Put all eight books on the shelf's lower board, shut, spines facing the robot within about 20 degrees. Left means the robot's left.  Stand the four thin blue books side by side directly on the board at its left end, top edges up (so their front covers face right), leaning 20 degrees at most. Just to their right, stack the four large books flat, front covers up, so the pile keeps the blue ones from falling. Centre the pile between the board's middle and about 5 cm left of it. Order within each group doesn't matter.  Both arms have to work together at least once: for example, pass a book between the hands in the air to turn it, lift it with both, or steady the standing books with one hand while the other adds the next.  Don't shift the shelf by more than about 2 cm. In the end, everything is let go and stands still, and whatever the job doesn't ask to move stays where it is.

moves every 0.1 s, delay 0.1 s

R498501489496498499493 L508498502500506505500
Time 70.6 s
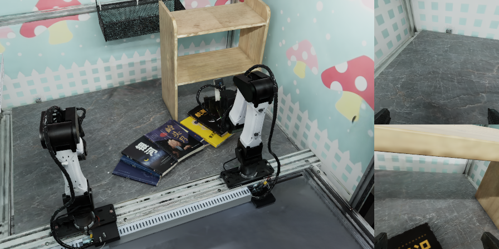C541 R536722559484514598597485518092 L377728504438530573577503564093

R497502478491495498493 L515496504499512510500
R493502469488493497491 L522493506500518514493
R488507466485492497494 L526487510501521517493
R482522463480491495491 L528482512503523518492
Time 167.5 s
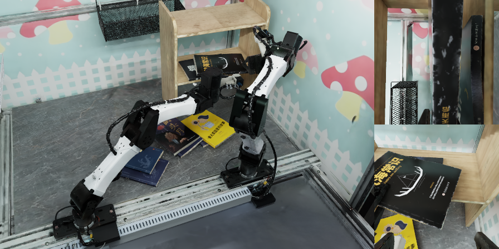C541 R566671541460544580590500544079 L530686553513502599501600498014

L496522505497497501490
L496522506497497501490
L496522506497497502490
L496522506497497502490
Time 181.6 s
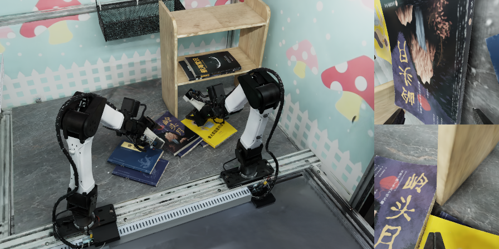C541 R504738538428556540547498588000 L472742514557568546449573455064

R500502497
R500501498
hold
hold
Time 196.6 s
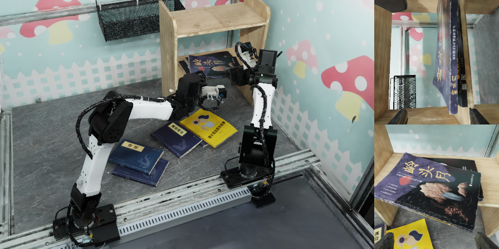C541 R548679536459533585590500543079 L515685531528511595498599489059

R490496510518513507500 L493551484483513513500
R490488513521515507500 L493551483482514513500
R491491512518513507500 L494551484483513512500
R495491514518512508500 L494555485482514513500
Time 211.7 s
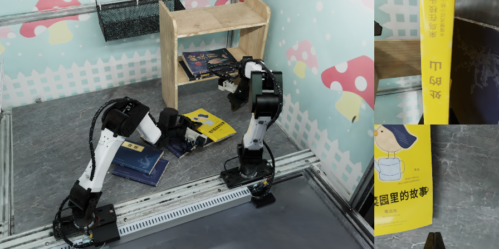C541 R553726535479595522571499570000 L518741528577528557480596480013

L504469502505501494490
L503478502504501495490
L502488502503501497490
L502494502503501498490
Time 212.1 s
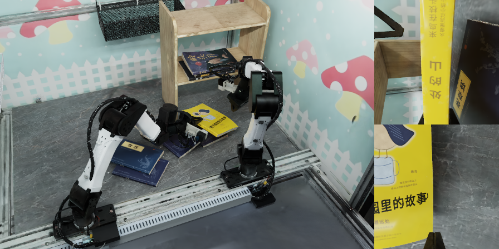C541 R553726535479595522571499570000 L519734528579524556484597481013

L501495503503500499490
L501495503
L500497503
L500498503
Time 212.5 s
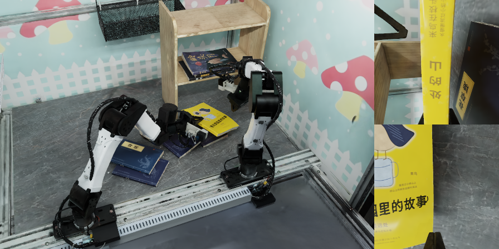C541 R553726535479595522571499570000 L519733528580523556485597482013

L500499502
L500500502
L500500502
L500500502
L500501502
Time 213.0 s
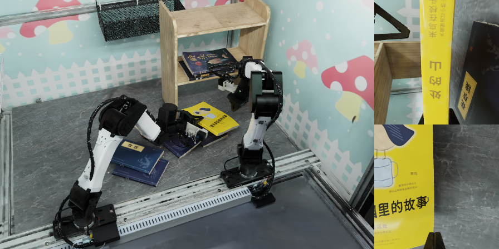C541 R553726535479595522571499570000 L519733528580522556485598483013

L500502502
L499502501
L499503501
L499504501
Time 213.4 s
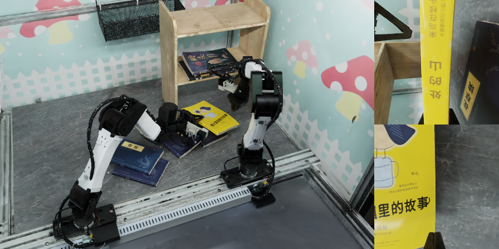C541 R553726535479595522571499570000 L520732528580521557485598484013

L499504500
L499504500
L499504500
L499503500
L499503500
L500503500
R509489502505503504519 L500501496499499500490
R519478504510506507519 L500498493500497500490
R519478504510505507514 L500498492
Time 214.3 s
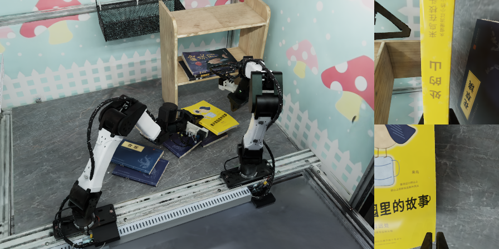C541 R554724535478595524572499569011 L519732529579521558485598484013

R513471504511504508520 L499493487500496500490
R506468504510502509520 L501486480500495499490
R504467503510502509510 L502480479501495499490
R505463503511503509519 L502469477503493497490
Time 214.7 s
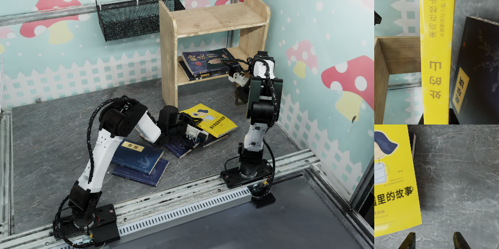C541 R560714537474589538577496563037 L518734526576524561483597482013

R503461502510503510519 L500463478504491497490
R502463502509503510509 L497466478503490497490
R502456503512504511519 L496458474503487497490
R503451503513504512518 L494452470503483497490
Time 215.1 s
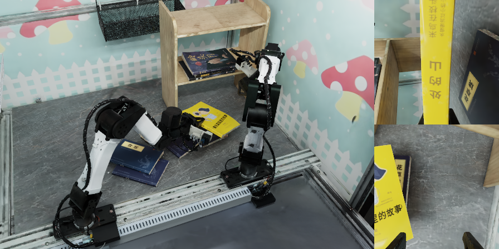C541 R562701538469581550581495558060 L520726519572522566484598485013

R505443503515506513515 L493446468504481497490
R505439504516506514506 L492443471504479498490
R503440503516506515500 L490445480503477499490
R503441503515505516500 L488450488502476500490
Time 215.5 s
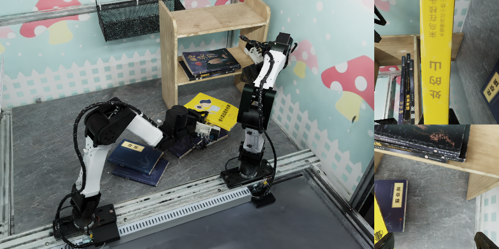C541 R566683539467568565586492551079 L522708508563514577489599491013

R504441503515505517500 L491449502503476501490
R504440503515505517500 L495444511504476500490
R501461503510503514500 L496447520505479500490
R499481504505500510500 L497455525504482501490
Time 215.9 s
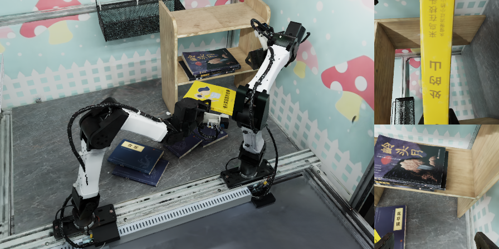C541 R568663539465551579590494544079 L523691508546508588492600494013

R499497504501499507500 L497475523502486503490
R501500505500500505500 L502493528500489506490
R502501505500500504500 L503502534499490507490
R502502505499501504500 L503503535499491507490
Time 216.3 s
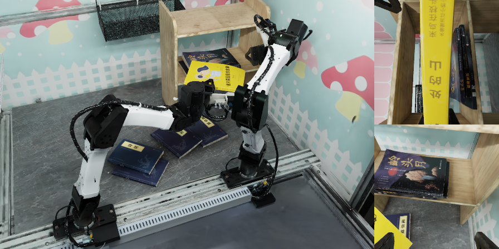C541 R567660539462547580590497544079 L525676516534500594497600501013

R503502505 L502500537500492505490
R503502504 L502496538501493503490
R502501503 L504496535501495502490
R502501502 L503499537500494502490
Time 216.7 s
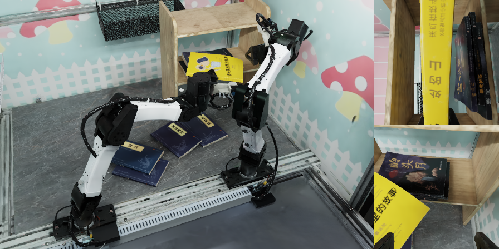C541 R568660539461546580590500544079 L526673528526498596496600503013

R501501501 L504502539499495501490
R501502500 L505504535499495501490
R500502500 L505508535499495499490
R500502500 L505510535499494498490
